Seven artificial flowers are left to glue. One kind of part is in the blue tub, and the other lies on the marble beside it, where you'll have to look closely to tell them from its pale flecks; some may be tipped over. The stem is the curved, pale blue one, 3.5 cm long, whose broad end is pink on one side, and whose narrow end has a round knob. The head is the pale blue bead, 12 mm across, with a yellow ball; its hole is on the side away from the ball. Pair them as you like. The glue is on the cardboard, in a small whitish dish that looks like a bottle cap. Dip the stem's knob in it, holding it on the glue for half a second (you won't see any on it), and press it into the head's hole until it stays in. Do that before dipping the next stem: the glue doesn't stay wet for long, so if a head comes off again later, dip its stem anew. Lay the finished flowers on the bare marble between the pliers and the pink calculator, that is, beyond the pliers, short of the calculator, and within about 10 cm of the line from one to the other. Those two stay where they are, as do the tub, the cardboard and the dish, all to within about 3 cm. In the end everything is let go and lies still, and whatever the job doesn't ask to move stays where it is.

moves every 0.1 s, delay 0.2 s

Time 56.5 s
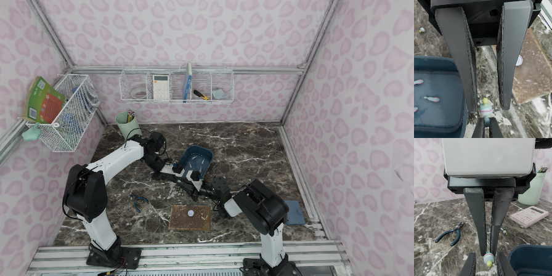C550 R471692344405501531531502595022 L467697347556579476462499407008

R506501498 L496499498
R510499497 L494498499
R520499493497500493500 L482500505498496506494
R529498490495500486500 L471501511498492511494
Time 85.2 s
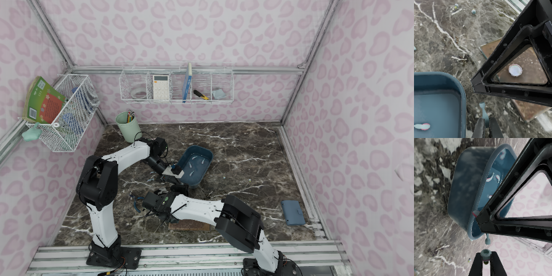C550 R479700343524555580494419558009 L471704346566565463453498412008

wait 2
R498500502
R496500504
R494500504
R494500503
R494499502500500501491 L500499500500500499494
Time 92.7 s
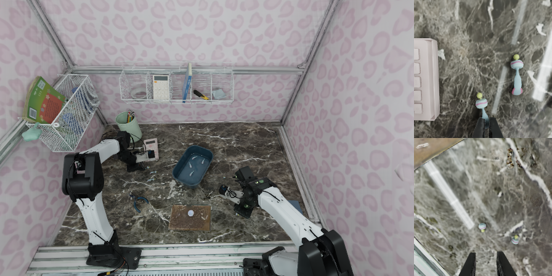C550 R536709320484599507549502587023 L417723378533594508527498404007

R500495499501498500506 L500500499500500500515
R499491498501495500506 L500500499500500500515
R499506498501492500500 L500499499500500500512
R497522498501490500500 L500498499
R497524500501492500500 L500498499
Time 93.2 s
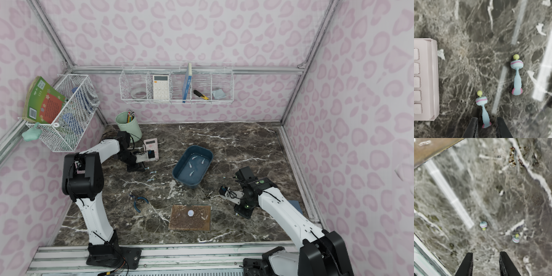C550 R536709319484599506546502589028 L417723378533594507527498404021

R496522502501494500500 L498487499
R495514508503496501500 L497476498
R495511508503497502500 L504467501501495501509
R496510506502498501500 L511459506503491502509
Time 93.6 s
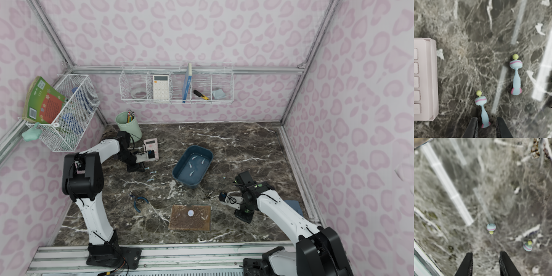C550 R537716317485599504541502591028 L417723377533594506527496404021

R496507505 L522453510505487503505
R496505505 L531450513505485503500
R497504504 L532453514505485503500
R497504503 L532457514505484502500
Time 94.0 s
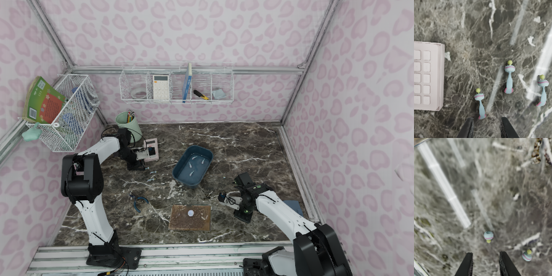C550 R536718318484599505540502592028 L420717378531595508534497406029

R498504502 L531459512505482502500
R498503502 L530460512505483502500
R498503502 L534458514506483502500
R498502502 L535458515507482502500
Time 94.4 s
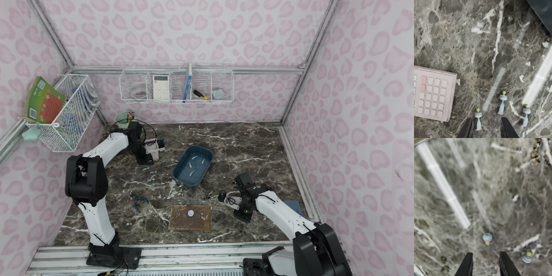C550 R536718318484599505540502592028 L433708382526596513546499411029

R498502502 L533462514507482501500
R498502502 L534467514506482501500
R498501501 L534472515505482501500
L534476516505482501500
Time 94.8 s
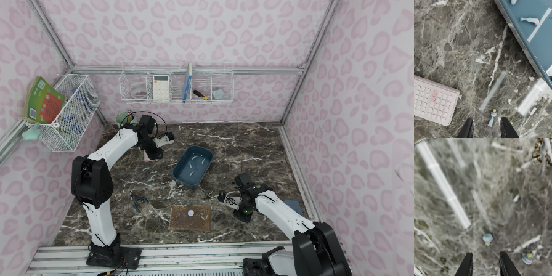C550 R536719318484599505539502592028 L445699385522595520558504418029

L536483514504482501500
L537487513504481501500
L535487514505482500500
L536491515506481500500
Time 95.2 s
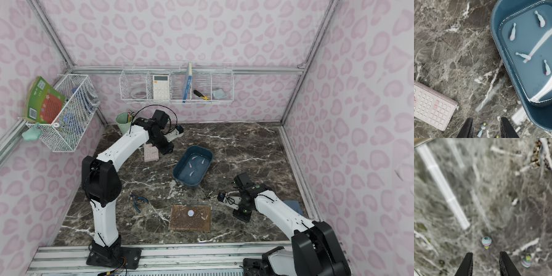C550 R536719319484599506539501592028 L456694388519595526567507426029

L536496516506481500500
L534498516506481500500
L532508515506482499500
L529516514507483499500
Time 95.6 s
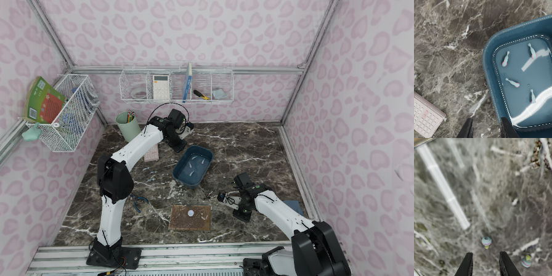C550 R536719319484599506539501592028 L469694392514594531577509436029

L525517514508484499500
L521520516509487498500
L516520515508489498500
L511520514508491498500
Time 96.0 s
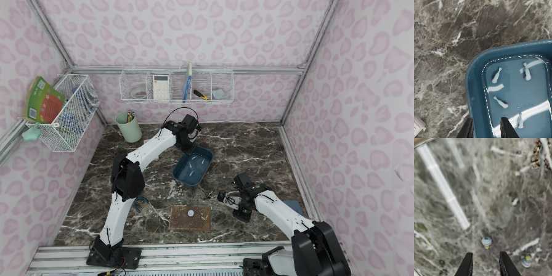C550 R536719319484599506539501592028 L479703393508594534585511448029

L510518514507493498500
L509515512507495498500
L509510511506496498500
L508507509506497499500
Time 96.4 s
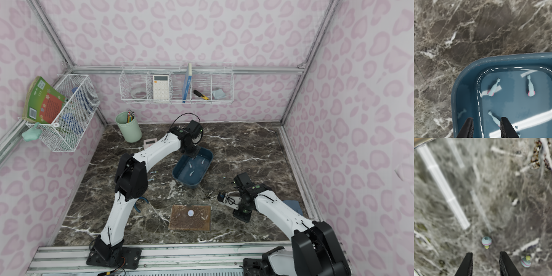C550 R536719319484599506539501592028 L480710394507593537588512454029

L507506508506498499500
L505507507505499500500
L505507506504499500500
L505505507505499499500
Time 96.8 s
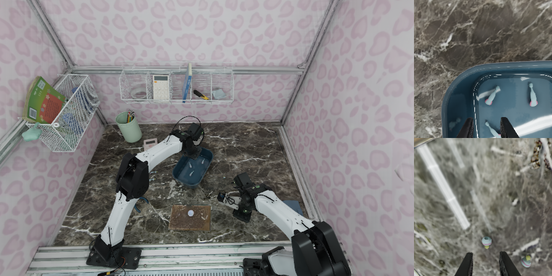C550 R536719319484599506539501592028 L481714395507592538588512455029

L505505507505499500500
L504503506504499500500
L505497507505499500500
L505496506505499499500
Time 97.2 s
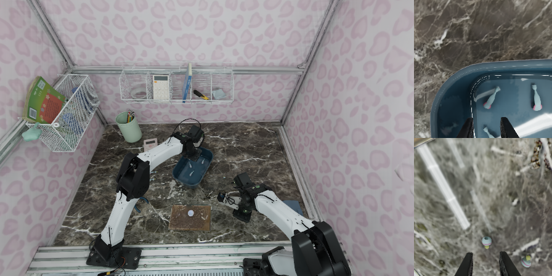C550 R536719319484599506539501592028 L481716395507592538588512455029

L504496506504499500500
L504496505504499500500
L504496505503499500500
L503496504503499499500
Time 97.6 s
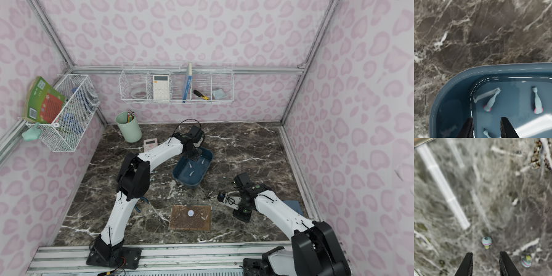C550 R536719319484599506539501592028 L481716395507592539589513455029

L502497504
L501497503
L500498502
hold
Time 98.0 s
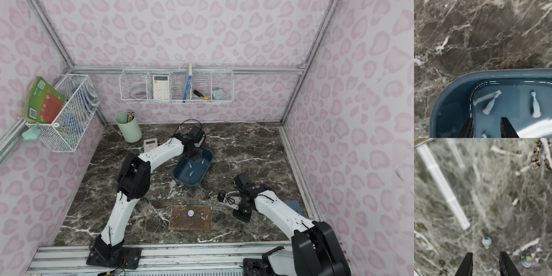C550 R536719319484599506539501592028 L482716396507591541589514456029

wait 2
R500504501 L500505501
R500507501500499500500 L499510501
R500509501 L499513501
R500509503 L498517500
R499506504 L498516498
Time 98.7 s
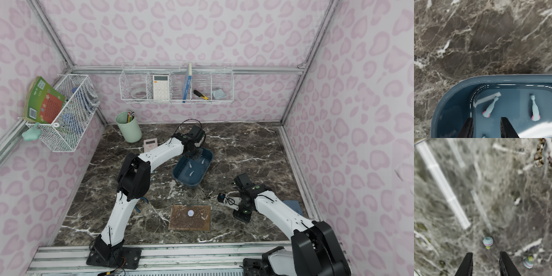C550 R536720318484599505539502592028 L483716397508590543589513457029

R499507504 L498516498
R499508504501499501500 L498517497
R500510503 L498518497
R499509504 L497517496
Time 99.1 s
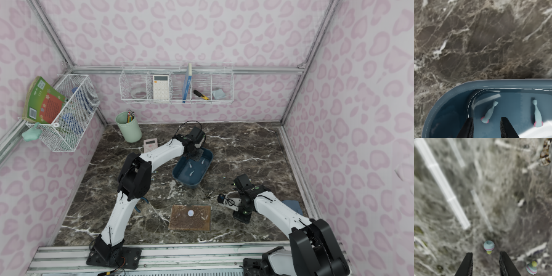C550 R536722318484599505539502592028 L483718397508590543589513457029

R499507505 L497516496
R499504505 L497512497
R500503505 L498510497
R500502504 L498509497
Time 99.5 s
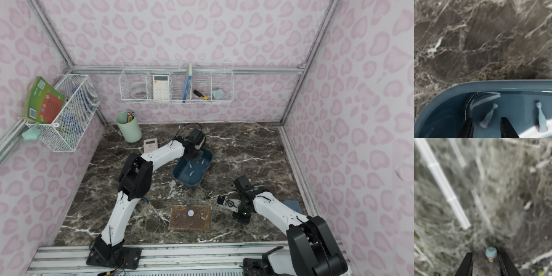C550 R536724318484599504538502592028 L483721397508590543589513457029

R500502503 L498509497
R501502503 L497510496498501502500
R501502503 L497509496498501502500
R501501502 L497508496
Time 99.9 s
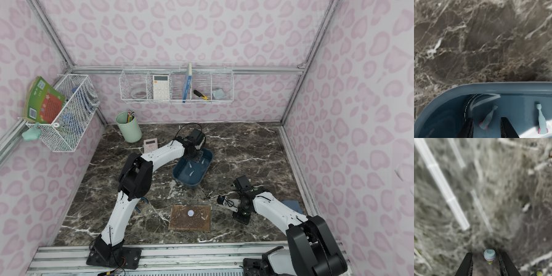C550 R536724318484599505538502593028 L483721397508590543589513457029

L498505498
L499503499
hold
hold
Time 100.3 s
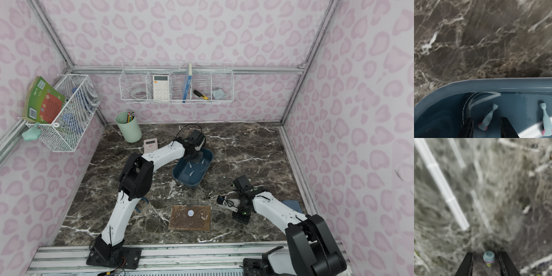C550 R535725319483598505537502593028 L482723397507591542589513456029

hold
hold
R500500500500500500472 L500499500500501500471
R500500500500499500472 L500500499500500500471
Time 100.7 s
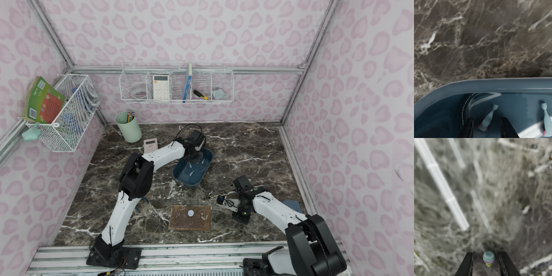C550 R535725319483598505537502593028 L482723397507591542589514456029

R500500500500499500488 L500500499500500500489
R500500500500500500491 L501501498499500499494
R500500500500500500491 L501501498499500499494
R500500500500500500491 L501501498499500499494
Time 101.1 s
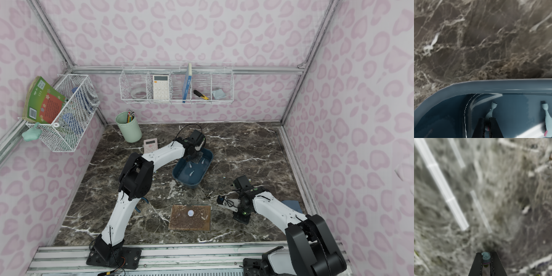C550 R535725319483598505537501593009 L482723397506590543589515456007

R500492500 L501492498
R500485500 L501483498
R500476500 L501467498
R499467503 L501455497
R501461504497500501491 L501453485499507500500
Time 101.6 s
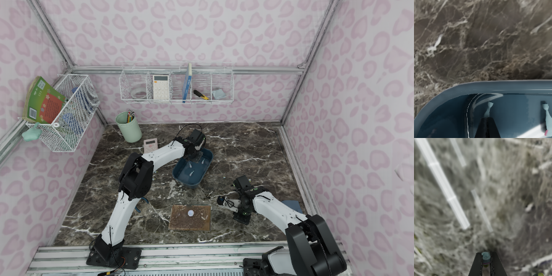C550 R536724318484599504537503593009 L482722397505590542588515456003

R503461503492499501491 L500459471499514503500
R509464503484498502491 L496467451497521506498
R512471501476496503491 L498466442498525506498
R511481495477495503491 L501465438500528505498
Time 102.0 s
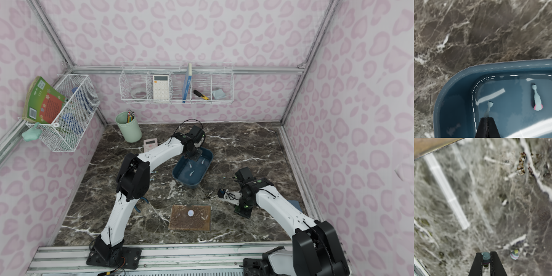C550 R536711323482598502537505593009 L480715391504592538584518448003

R506488489481495503491 L502466439501529504498
R502491484486495502491 L501470441502529503499
R500492487489496502491 L502473442502528502499
R499493492492497502491 L502477442502528502499
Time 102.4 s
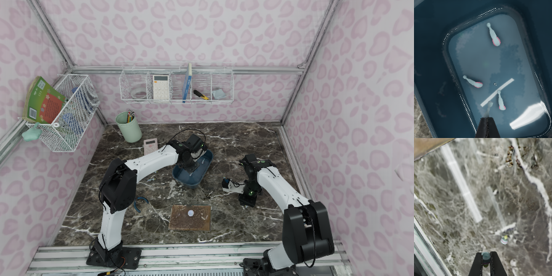C550 R539708325480597486536521591009 L479710373506594533567521429003

R500493494494498501491 L502478442502528502499
R500494495496499501491 L502481441502529502499
R500494496497499500491 L501484441502529502499
R500495496 L500489441501529502499
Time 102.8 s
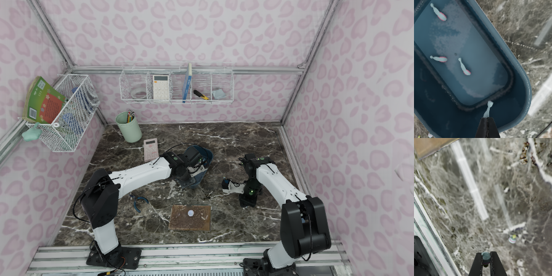C550 R539707323479595479533527590009 L478706351509595530539524411003

R500496497 L499493442501529501499
R500498498 L499503445501530501499
L500510448501531501499
L502515463501526499499
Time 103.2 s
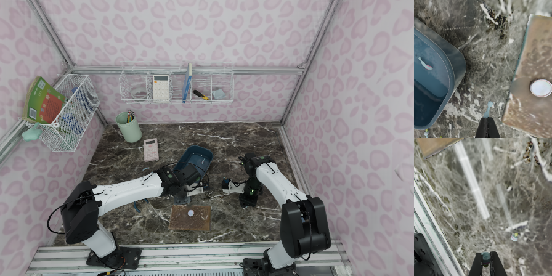C550 R539706323479595477533529590009 L477707335511596527512525404003

L505516478501521498499
L508506492501512495499
L510496498502507494499
L510491500501503494499
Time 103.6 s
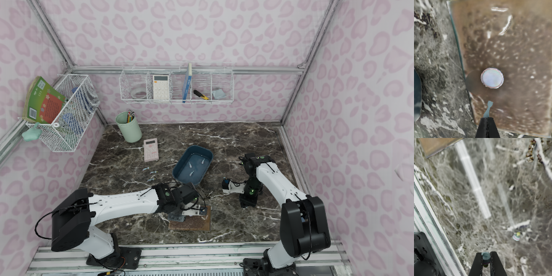C550 R539706322479595476533530590009 L475715322513597522484524404003

L507492499500502495499
L504492498500501496499
L504493497500501496499
L503493498500500496499
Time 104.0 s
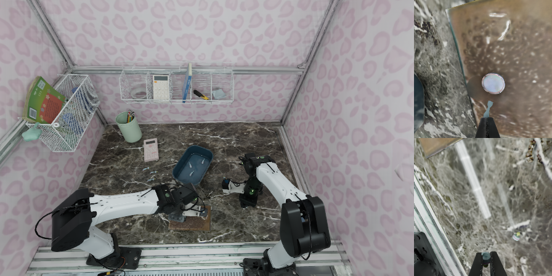C550 R539706322479595476533530590009 L477715323515596523483526405003

L502494499
L501497499
hold
hold
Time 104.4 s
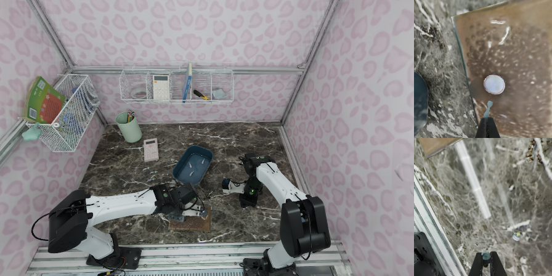C550 R539706322479595476533530590009 L478713323519595523483527405003

hold
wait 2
L497499507499502496499
L494498513499503492499
L489499524499505487499
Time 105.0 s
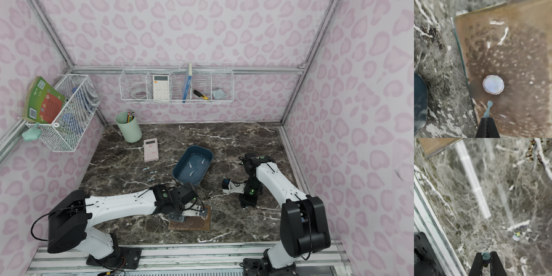C550 R539706322479595476533530590009 L478714322519595523483526405003

L488499532499507484499
L491502534499510483499
L496504531500512483499
L502503521501512486499
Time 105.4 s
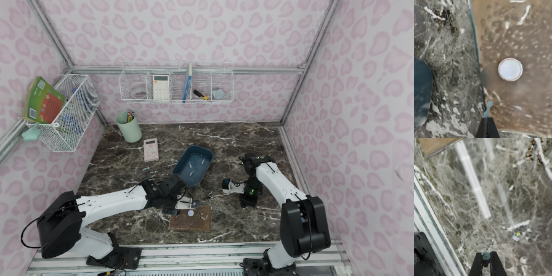C550 R539706322479595476533530590009 L470715332530593520488525404002

L505506515501511488499
L505509511501510490499
L503513510500508491500
L501513510500507493500
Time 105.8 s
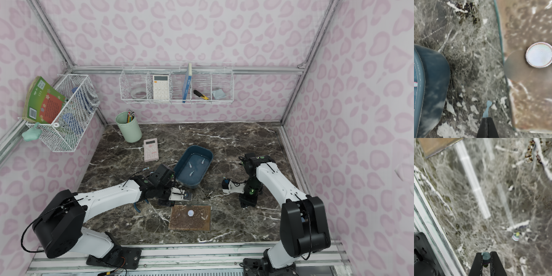C550 R539706322479595476533530590009 L469716338543588519484528405001

L503510508500506493500
L504507506500505495500
L503508504500504496500
L503510502499504497500
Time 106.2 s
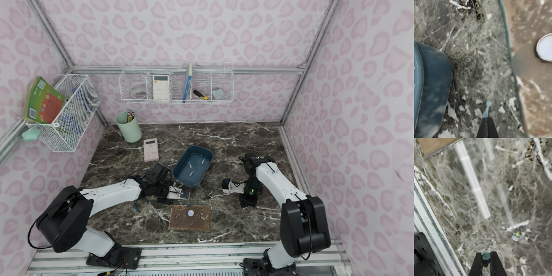C550 R539706322479595476533530590009 L468719341548586518483529406001

L501513502499503498500
L501513501498503498500
L502510501
L502506501
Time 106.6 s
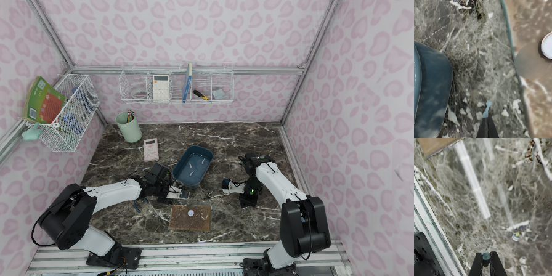C550 R539706322479595476533530590009 L468721342550585517482529406001

L502505500
L501505499
L501505499
L500505499
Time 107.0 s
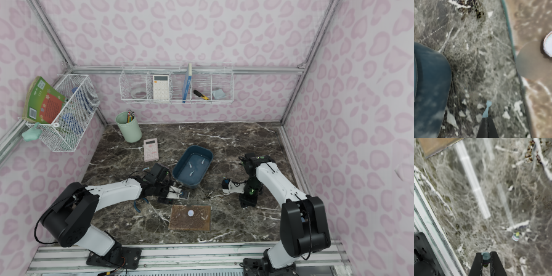C550 R539706322479595476533530590009 L468721342551584517482530406001

L500505499
L500503499
hold
hold
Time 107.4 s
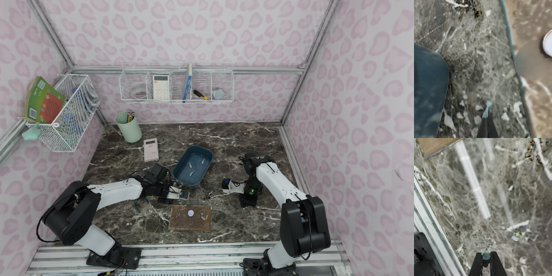C550 R539706322479595476533530590009 L468722342552584515481529406001

L500501499500500501529
L500501499500500501529
L499501500500499501520
hold
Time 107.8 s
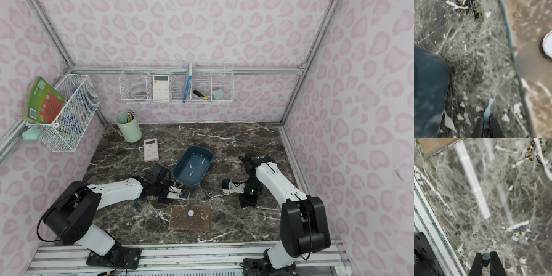C550 R539706322479595476533530590009 L468722342552584515481529406029

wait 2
L499499500
L499497501
L499492501
L499488501
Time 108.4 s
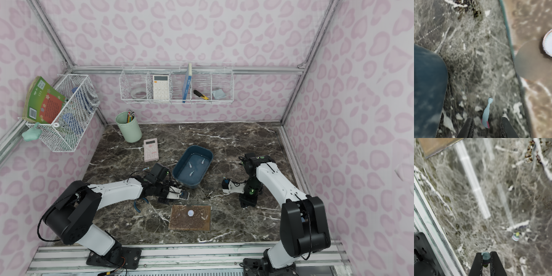C550 R539706322479595476533530590009 L468723342552584515481529406029

L500486501492504502500
L501484504486508503500
L503485505480511503500
L499493497476513504500
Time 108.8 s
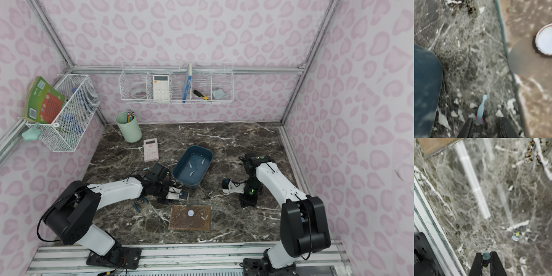C550 R539706322479595476533530590009 L468722342550586511479524405029

L496498486477512504500
L496497482480511502500
L497495483486508500500
L499494488491505499500
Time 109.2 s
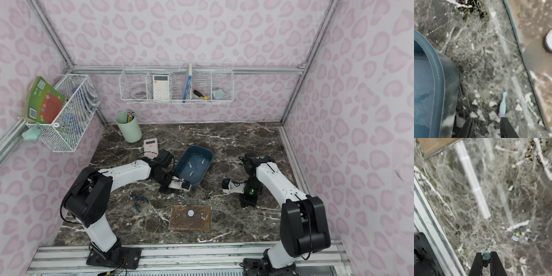C550 R539706322479595476533530590009 L468720345545589490469505405029

L500494491494503499500
L502494495496502498500
L503494497497501498500
L504494499497501497500
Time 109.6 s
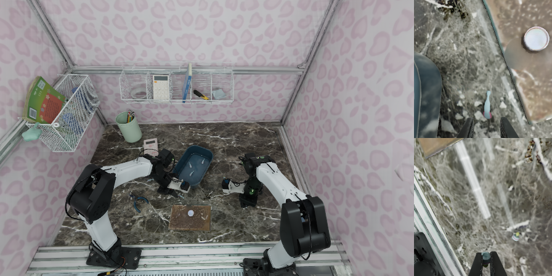C550 R539706322479595476533530590009 L467720343544588484466499406029

L503495499498501498500
L502497499
hold
hold
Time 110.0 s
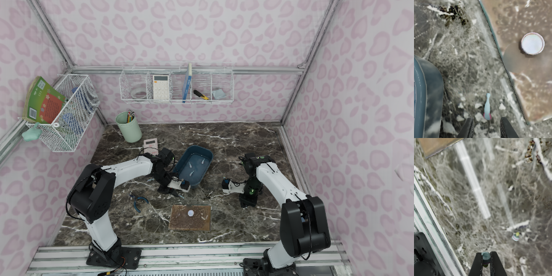C550 R539706322479595476533530590009 L468719342545587482465498406029

hold
hold
hold
L501505501
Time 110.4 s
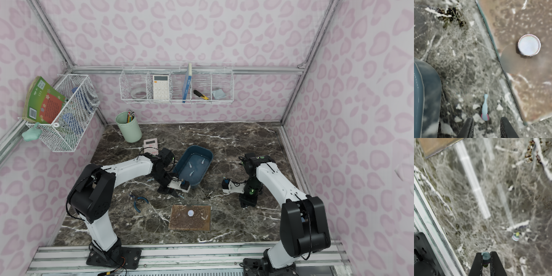C550 R539706322479595476533530590009 L468719342545587481465498406029

L502509501500501500500
L503511501501502500500
L503509501
L503508501502502499500
L502509500501503499500
L501512499501503500500
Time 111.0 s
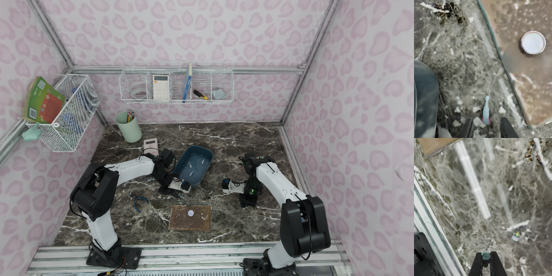C550 R539706322479595476533530590009 L469721343545587480464497407029

L501511498
L501509498
L500507497
L500507496
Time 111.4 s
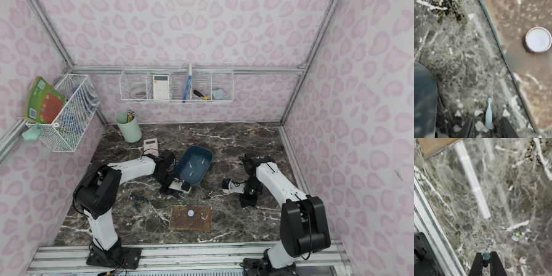C550 R539706322479595476533530590009 L469723343545587480462498407029

L499507495
L499506495
L498506495
L498506494
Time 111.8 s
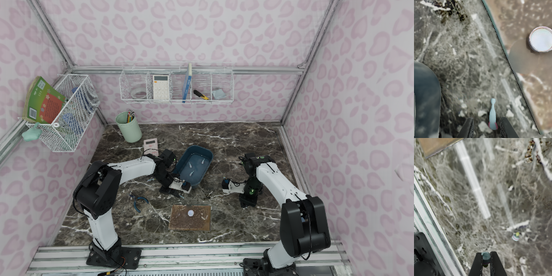C550 R539706322479595476533530590009 L469723344546587481462499407029

L498505495
L499503498
hold
hold
